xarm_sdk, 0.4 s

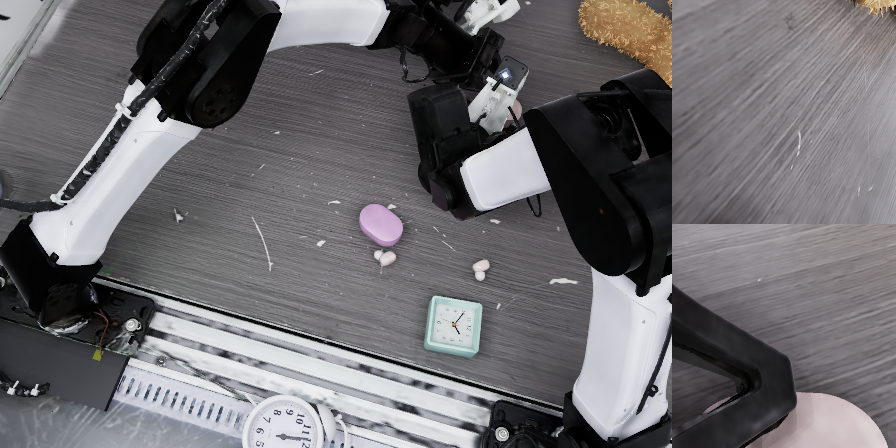R 408 -140 12, 83 -29 -48, -34 -94 -1, 56. L 444 -142 39, 2 -84 -54, -39 -50 77, 0. Camera -96 -56 703, 38 11 -92, 28 -96 0
right.set_servo_cartesian([408.5, -139.7, 12.4, -178.9, -61.6, -20.7])
right.set_gripper_position(506)
left.set_servo_cartesian([444.1, -142.5, 38.7, 124.7, -19.6, -11.7])
left.set_gripper_position(0)

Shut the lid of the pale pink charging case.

right.set_servo_cartesian([408.3, -139.9, 12.5, -178.9, -61.6, -20.7])
right.set_gripper_position(426)
left.set_servo_cartesian([434.9, -140.3, 41.6, 125.0, -17.6, -12.2])
left.set_gripper_position(5)
